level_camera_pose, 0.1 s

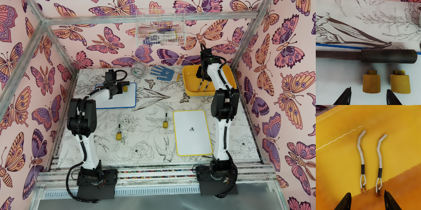R 288 864 715, 18 90 39, 92 -1 -40, 43. L -280 908 669, -8 76 65, 99 0 12, 48. Camera 974, -1 86 51, 100 1 0
R572716429518590539592499460043 L430727417492576565599500512048

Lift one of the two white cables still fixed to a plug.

R565715421517592535592498461044 L431726416492576565599500511048
